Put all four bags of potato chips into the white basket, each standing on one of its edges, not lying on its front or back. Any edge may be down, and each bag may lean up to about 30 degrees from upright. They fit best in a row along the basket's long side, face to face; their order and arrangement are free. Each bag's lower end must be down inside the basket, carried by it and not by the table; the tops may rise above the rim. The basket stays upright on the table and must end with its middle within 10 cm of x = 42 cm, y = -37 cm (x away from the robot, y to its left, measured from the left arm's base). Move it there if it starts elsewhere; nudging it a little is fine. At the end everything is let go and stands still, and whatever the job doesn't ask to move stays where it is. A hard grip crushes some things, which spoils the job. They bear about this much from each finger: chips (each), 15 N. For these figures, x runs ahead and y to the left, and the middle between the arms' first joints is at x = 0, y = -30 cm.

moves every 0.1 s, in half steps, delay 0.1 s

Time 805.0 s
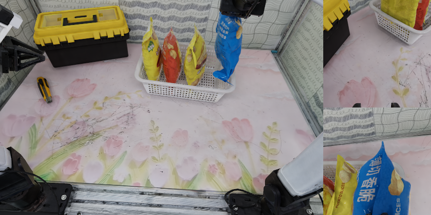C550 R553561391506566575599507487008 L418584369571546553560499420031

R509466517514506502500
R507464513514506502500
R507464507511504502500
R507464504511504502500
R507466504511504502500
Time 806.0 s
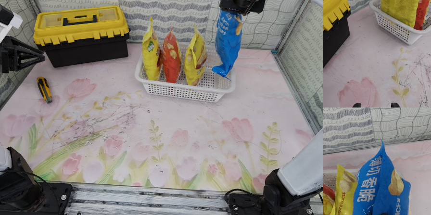C550 R554558394507562578598508485008 L418584369571546553560499420031

R503488497
R501492496
R501494496
R501494496
R501494496
R501494496
R500496497
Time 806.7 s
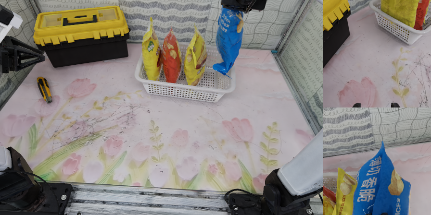C550 R555557394507561579598509484008 L418584369571546553560499420031

hold
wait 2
R500508497502500504500
R500512494506500508500
R503532491510502512500
R503550491513500518500
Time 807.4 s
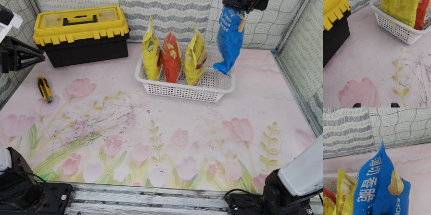C550 R556556393507560580598510484008 L418584369571546553560499420031

R501566499512500519500
R502568507512498519500
R499564513510498518500
R498562511510498518500
R499558510509498514500
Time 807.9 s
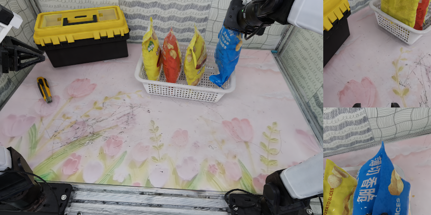C550 R558570390504557582597519483008 L418584369571546553560499420031

R499556507507498513500
R496536507507496510500
R495534506504496507500
R495530506506498505500
R493530502503498506500
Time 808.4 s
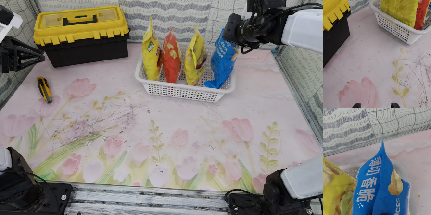C550 R559578391501555583596524483008 L418584369571546553560499420031

R493532502
R494530500
R494532500
R494536500
R494536500
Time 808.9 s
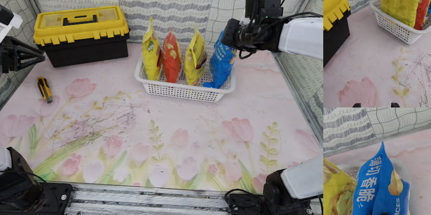C550 R559581391501554584595525483008 L418584369571546553560499420031

R494534500
R494534500
R496534499
R496532499
R496532499
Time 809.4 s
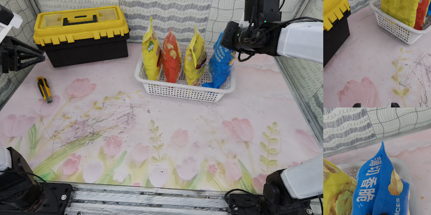C550 R559583391500553585595526484008 L418584369571546553560499420031

R496530499
R496530499
R496528499496498502523
R496530499496498502523
R496528499494498500514
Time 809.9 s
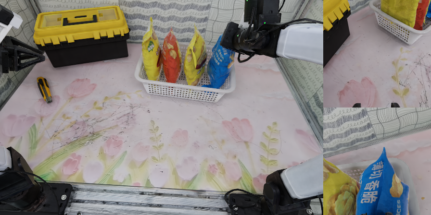C550 R559583392500552585595526484023 L418584369571546553560499420031

R497526497494498500500
R497520497494498500500
R498520496494498500500
R500516497493500499500
R500516497493500499500
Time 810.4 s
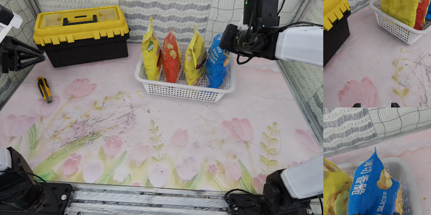C550 R559584392499552586595527485030 L418584369571546553560499420031

R501514496494500497500
R501512496494500497500
R501512496494500497500
R501512496493500499500
R501512496
R500512494
R500512494
R501512496
R501510496
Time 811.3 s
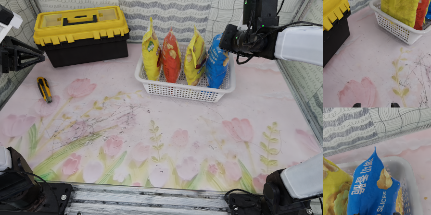C550 R558585392499552585595527485030 L418584369571546553560499420031

R501510496
R501510496
R501508496
R500508497
R500506497
R500506497
R500506497
R500506497
R500506497
R500506497
R500506497
R500506497
R500506497
R500494494
R501482490
R504460481499498499500
R506436476501496499500
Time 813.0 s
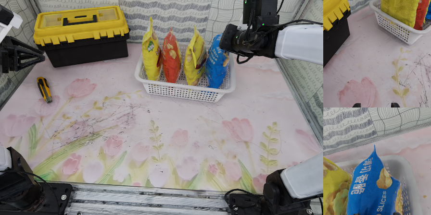C550 R559585392499554584595526484030 L418584369571546553560499420031

R520428470503484497500
R532424472507472496500
R543426475514458494500
R539424479520444494500
R531420479528436494500
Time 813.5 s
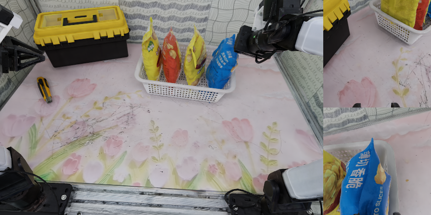C550 R568585384494565576597522488030 L418584369571546553560499420031

R523416478534430493500
R516414477541428492500
R515416476545426490500
R513420471551426490500
R515426470552426489500
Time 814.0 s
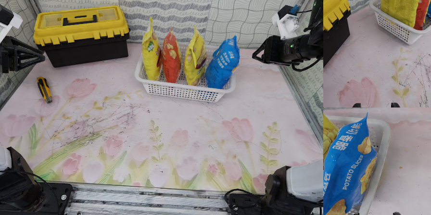C550 R579587374470566568595525518030 L418584369571546553560499420031

R513436468556426487500
R510444471556430487500
R504442484555442486500
R500442492555450486500
R500442497553458484500
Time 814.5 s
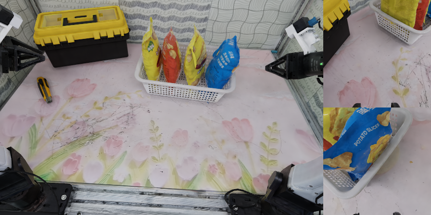C550 R584589364447559561583525549030 L418584369571546553560499420031

R506446500552464486500
R511450502549470486500
R510450507546474486500
R507448513543480486500
R509450514541482486500
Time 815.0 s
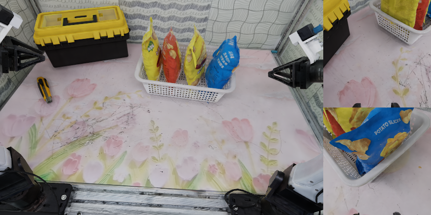C550 R585590360437553557574519564030 L418584369571546553560499420031

R512452514541484486500
R515456514539484488500
R513456512539486488500
R512454517536490488500
R511452521536492488500
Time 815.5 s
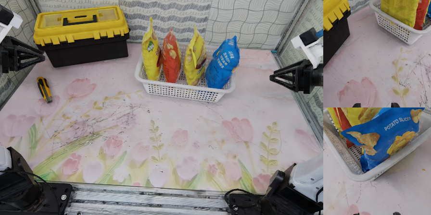C550 R585591357433550554569516571030 L418584369571546553560499420031

R511452524534494488500
R511452527532496489500
R512452528529498489500
R514452526529498489500
R512458525527498489500
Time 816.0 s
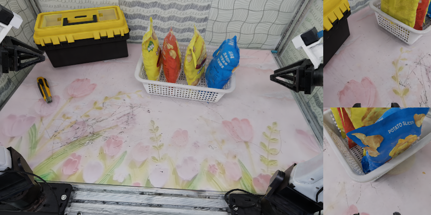C550 R585589357432549555568512573030 L418584369571546553560499420031

R509470517522498491500
R505480510515500492500
R503488506510500495500
R501494501
hold
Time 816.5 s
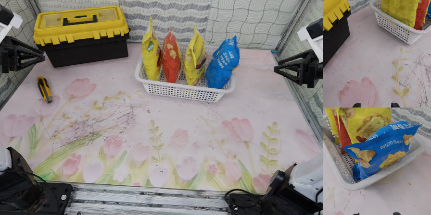C550 R586584360434545560567501574030 L418584369571546553560499420031

R501506499
R500506497
R499506499
R499506499
R499506499
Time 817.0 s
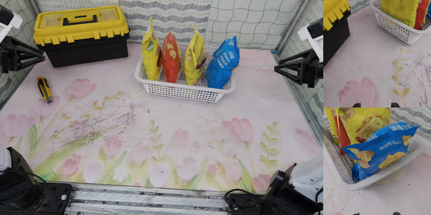C550 R586584360434545560567500574030 L418584369571546553560499420031

R499506499
R499506499
R499506499
R499504499
R499504499
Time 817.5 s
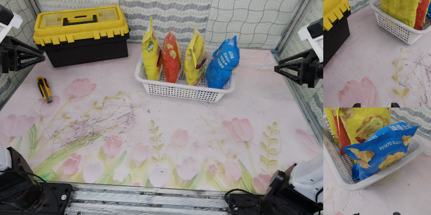C550 R586584360434545560567500574030 L418584369571546553560499420031

R499504499
R499504499
hold
hold
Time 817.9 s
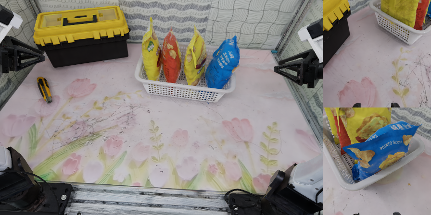C550 R586584360434545560567501574030 L418584369571546553560499420031

done
